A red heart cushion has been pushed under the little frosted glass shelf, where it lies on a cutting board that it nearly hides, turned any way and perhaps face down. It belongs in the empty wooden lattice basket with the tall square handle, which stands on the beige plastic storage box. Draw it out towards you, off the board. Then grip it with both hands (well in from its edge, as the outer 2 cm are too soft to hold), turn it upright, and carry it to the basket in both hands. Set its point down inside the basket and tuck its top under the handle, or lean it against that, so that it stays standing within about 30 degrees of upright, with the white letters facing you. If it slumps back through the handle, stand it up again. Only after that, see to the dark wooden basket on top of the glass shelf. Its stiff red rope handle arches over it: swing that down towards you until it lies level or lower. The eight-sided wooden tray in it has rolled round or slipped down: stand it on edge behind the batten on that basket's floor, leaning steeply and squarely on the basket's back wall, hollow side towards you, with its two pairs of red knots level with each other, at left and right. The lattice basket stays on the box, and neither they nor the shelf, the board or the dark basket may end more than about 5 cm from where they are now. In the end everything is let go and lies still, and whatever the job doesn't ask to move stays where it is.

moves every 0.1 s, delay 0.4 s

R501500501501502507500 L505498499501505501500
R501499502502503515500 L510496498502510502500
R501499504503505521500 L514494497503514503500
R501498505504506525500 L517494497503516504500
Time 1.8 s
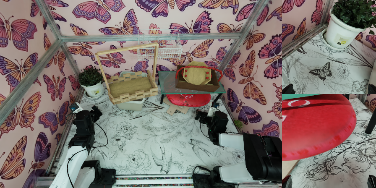C551 R606677363519547586598502478090 L422659351461537584581470551091

R500497507505506527500 L518495497503518504500
R500496508506506528500 L520496498502519504500
R501493510507506528500 L520496497502520505500
R501489511508506528500 L522497498502520505500
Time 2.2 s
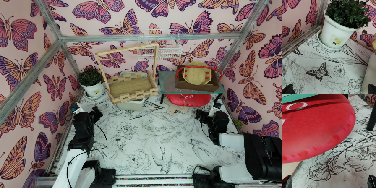C551 R607678363515548587595516474090 L424656350468533589585469542091

R501486512509506527500 L523498497502520505500
R501485513509506527500 L523498497502521504500
R501485513510506527500 L523497496503521504500
R502485513509506527500 L523496496503521504500
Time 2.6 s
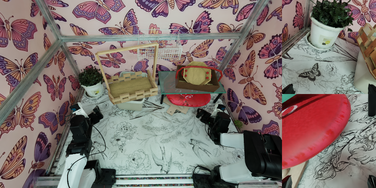C551 R608680363509550586586540468090 L428653350481528594592471527091

R502485513509506527500 L525496496503521505500
R502484513510506527500 L525495496503521505500
R502485513510506527500 L525495495504521505500
R502485512510506527500 L524494494504521504500
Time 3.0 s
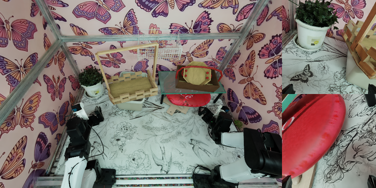C551 R609680364503547588570561464090 L433652349496525597596473511091

R503484512510506526500 L524494494504521504500
R503484511510506526500 L524493494504521504500
R503484511509506525500 L523492495504521504500
R503485510509505522500 L521492495504519504500
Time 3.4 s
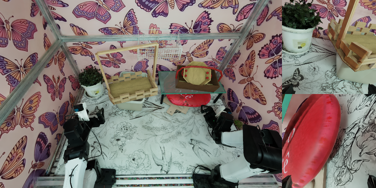C551 R611680365498544590549579463090 L439649348511521597597477494091

R503485510508504519500 L519490496505517504500
R503486509508504517500 L518487496506515504500
R503486509508504516500 L516485496506514504500
R503487509508504516500 L514484497506513504500
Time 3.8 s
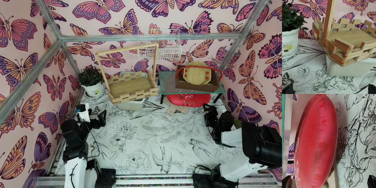C551 R612679366494538592526590464090 L444649346526520594595479478091

R504488508507503513500 L511484498506511504500
R503488507506502509500 L508486498505509503500
R503487506506501505500 L505488498505506502500
R503488506505501502500 L504488499504504502500
